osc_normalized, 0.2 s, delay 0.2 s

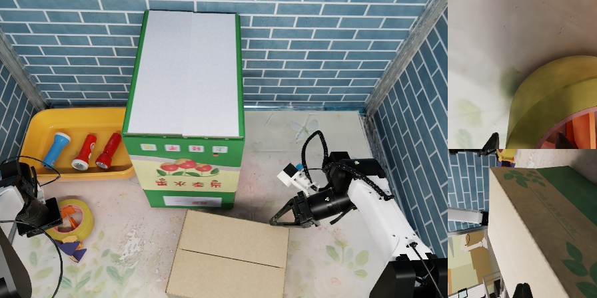R 255 -149 219, -16 87 -47, 15 -45 -88, 0. L 308 435 47, 4 2 -100, 43 -90 0, 45. Camera -5 5 963, 52 -5 -85, -2 -100 4

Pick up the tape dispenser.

[0.000, 0.000, 0.000, 0.000, 0.000, 0.000, 1.00, -0.001, 0.003, -0.003, 0.001, 0.005, 0.001, 0.03]
